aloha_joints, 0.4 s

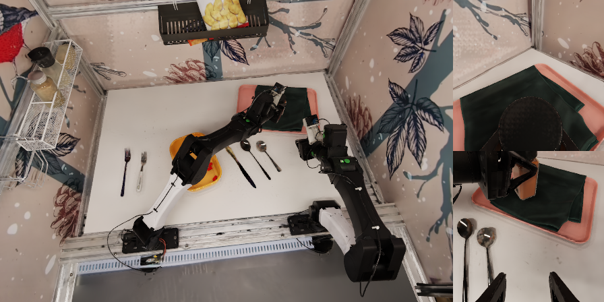R joints -3 45 33 -29 -11 -10, 269 -286 153, 75 16 -65, 21 -98 0, 41. L joints -50 146 123 3 -3 -2, 465 -237 139, 65 -68 -35, -72 -69 0, 41. Camera -170 25 945, 47 -3 -88, -10 -99 -2
[-0.868, 2.548, 2.153, 0.049, -0.052, -0.032, 0.47, -0.045, 0.779, 0.573, -0.506, -0.190, -0.181, 0.47]

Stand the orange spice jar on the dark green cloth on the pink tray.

[-0.879, 2.671, 2.180, 0.148, 0.013, -0.012, 0.00, -0.045, 0.779, 0.573, -0.506, -0.190, -0.181, 0.48]
